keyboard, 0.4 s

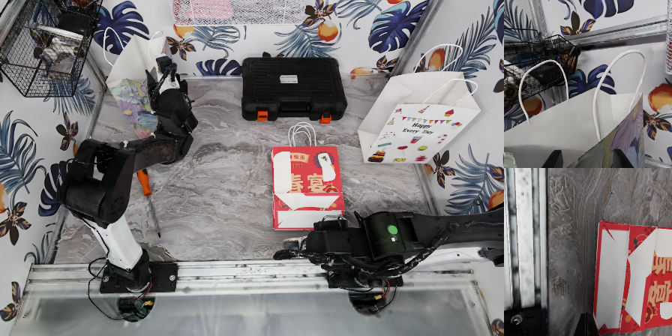R 154 700 199, -29 89 35, -6 -38 92, 0. L -261 555 618, -52 -15 84, 84 13 53, 39. Camera 837, 0 87 50, 100 0 0

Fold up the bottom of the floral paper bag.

R> s1 j1
